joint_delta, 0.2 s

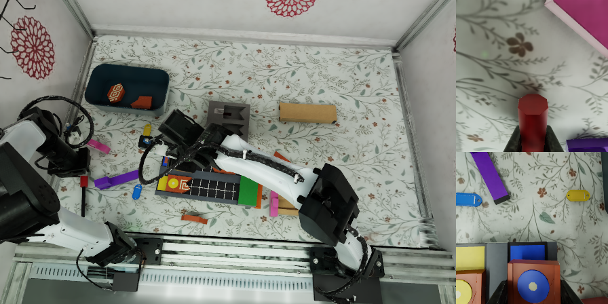R joints 59 128 108 -42 -8 -25, 257 184 97, 13 49 -86, 99 -7 11, 47. L joints 35 103 59 -53 -5 21, 211 470 22, -14 -2 -99, 24 -97 -2, 20. Camera 25 37 800, 34 0 -94, 5 -100 2

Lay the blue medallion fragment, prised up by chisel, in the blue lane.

R500500500500500500483 L504504502531521496484
